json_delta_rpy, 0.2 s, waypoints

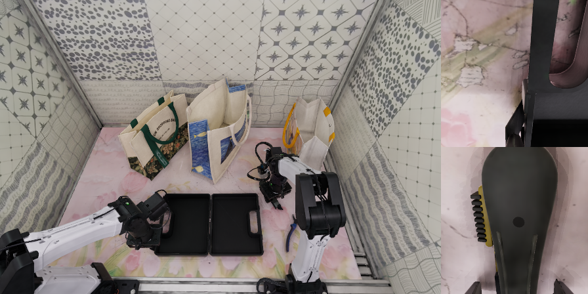R 332 -274 16, -1 -1 -100, 42 -91 1, 55. L 138 176 57, 1 -1 -100, 1 -100 1, 0. Camera -112 -74 885, 63 2 -77, 1 -100 -1

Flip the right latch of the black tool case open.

{"right": {"position": {"x": -0.7, "y": 0.0, "z": -1.2}, "rotation": {"roll": 0.0, "pitch": -0.2, "yaw": -0.1}, "grip": 0.59}, "left": {"position": {"x": -4.0, "y": 8.3, "z": -9.7}, "rotation": {"roll": 0.4, "pitch": 1.0, "yaw": -0.9}}}
